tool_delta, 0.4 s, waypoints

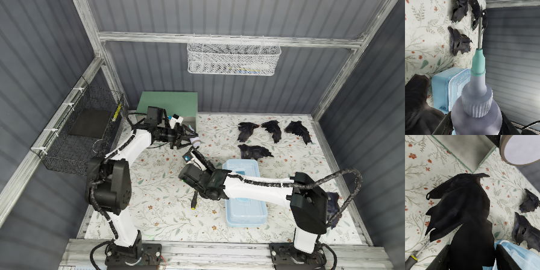R 12 730 405, -4 63 78, 76 -48 43, 46. L -36 665 511, 91 39 14, 38 -92 6, 43. Camera 877, 1 78 62, 100 -1 0

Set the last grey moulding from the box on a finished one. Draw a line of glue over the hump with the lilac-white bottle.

R478539492515484485489 L513503510496512554494
